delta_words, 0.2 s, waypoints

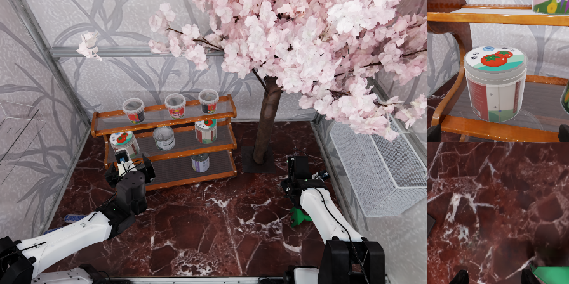R 295 792 413, 26 87 42, 48 26 -84, 46. L -286 665 459, -37 15 92, 93 0 37, 93. Camera 887, 0 77 63, 100 0 0

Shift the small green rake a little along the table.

R right 13 down 4 near 28 tipnear 7 cw 14 tipright 1 close 1 L up 1 away 1 tipaway 0
